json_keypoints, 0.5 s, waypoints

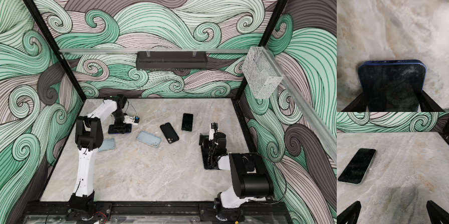R 378 -297 73, 89 1 -46, 1 -100 0, 93. L 468 232 13, -1 0 -100, -100 -7 1, 71. Camera -133 -63 885, 65 0 -76, 0 -100 0
{"right": {"points": [271.8, -297.8, 128.2, 377.6, -240.1, 72.8, 378.9, -353.1, 72.8]}, "left": {"points": [469.7, 232.5, 133.4, 422.9, 229.1, 14.0, 513.6, 235.5, 12.9]}}

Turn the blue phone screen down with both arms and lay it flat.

{"right": {"points": [207.4, -260.1, 174.6, 285.7, -154.4, 157.5, 336.4, -254.5, 144.1]}, "left": {"points": [439.4, 229.2, 189.6, 402.4, 212.5, 70.1, 479.9, 221.1, 70.4]}}
